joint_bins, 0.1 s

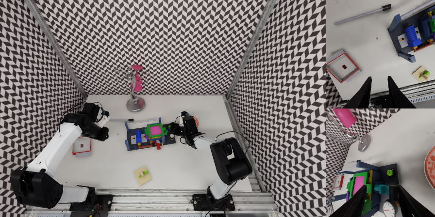R joints 19 96 44 16 -18 35, 393 -112 81, 62 54 -56, 13 -78 -61, 65. L joints -7 80 73 -68 2 8, 286 264 167, 25 -6 -97, -26 -97 0, 34. Camera -107 -60 880, 63 0 -77, 0 -100 -1

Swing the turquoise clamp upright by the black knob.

129 126 129 126 128 128 182 128 128 128 128 128 128 95
